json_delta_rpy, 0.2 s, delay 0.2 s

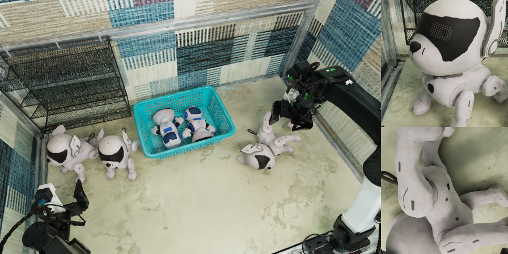R 380 -280 153, 12 13 -98, -47 -86 -17, 84. L 406 469 118, 99 -7 -10, -7 -100 2, 91. Camera 35 182 823, 54 -19 -82, -32 -95 1

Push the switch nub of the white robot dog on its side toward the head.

{"right": {"position": {"x": -0.3, "y": -0.3, "z": 0.0}, "rotation": {"roll": 0.8, "pitch": 4.1, "yaw": -22.9}, "grip": 0.93}, "left": {"grip": 1.00}}
